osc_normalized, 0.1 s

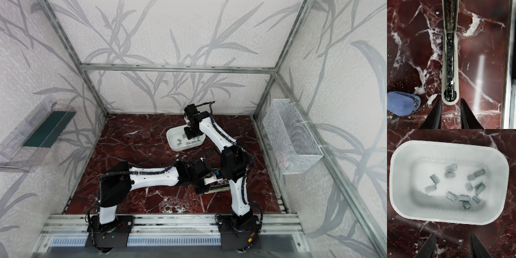R 435 -76 150, 33 15 -93, 41 -91 0, 41. L 161 -160 82, 9 -54 -84, -98 -18 0, 23. Camera -130 -64 901, 63 -2 -78, -1 -100 3

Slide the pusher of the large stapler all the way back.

[0.000, 0.000, 0.000, 0.000, 0.000, 0.000, 0.13, -0.008, -0.032, -0.013, 0.000, 0.000, 0.000, 0.61]
